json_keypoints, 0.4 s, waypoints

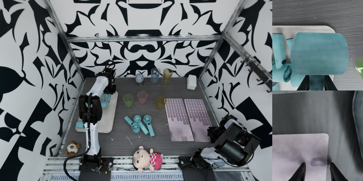R 140 -450 18, 0 0 -100, -100 4 0, 40. L 478 265 107, 22 8 -97, -5 -99 -10, 22. Camera -119 66 887, 62 -1 -78, -1 -100 0
{"right": {"points": [139.9, -450.3, 138.1, 170.2, -451.3, 18.2, 110.1, -449.1, 18.0]}, "left": {"points": [451.1, 255.4, 223.2, 476.8, 244.3, 104.6, 478.9, 286.3, 108.6]}}

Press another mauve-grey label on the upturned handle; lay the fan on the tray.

{"right": {"points": [139.5, -450.8, 137.0, 169.4, -451.5, 16.9, 108.9, -449.2, 17.1]}, "left": {"points": [453.6, 257.6, 206.6, 482.1, 249.6, 89.3, 483.5, 279.9, 91.6]}}
